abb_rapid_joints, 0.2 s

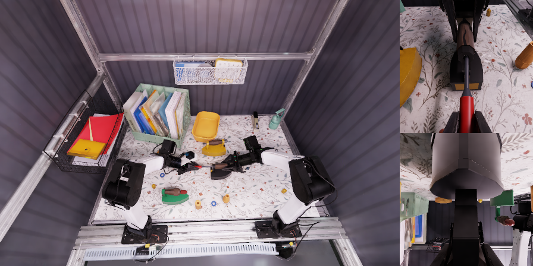R joints 15 97 51 -21 -56 117, 287 -83 100, 0 86 -50, -100 0 0, 28. L joints -16 99 50 -12 59 60, 288 66 97, -1 -90 -44, -100 2 -2, 15. Camera -118 57 883, 63 -2 -78, -4 -100 0
T_ROB_R: MoveAbsJ [15.2,96.6,51.5,-21.0,-56.1,117.1], vmax, fine, tool0;
T_ROB_R: g_MoveTo 27.7;
T_ROB_L: MoveAbsJ [-16.2,99.2,50.1,-12.4,59.0,60.0], vmax, fine, tool0;
T_ROB_L: g_MoveTo 14.7;

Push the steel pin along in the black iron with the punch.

T_ROB_R: g_MoveTo 19.3;
T_ROB_L: MoveAbsJ [-13.4,98.5,51.0,-19.8,59.5,64.6], vmax, fine, tool0;
T_ROB_L: g_MoveTo 0.0;
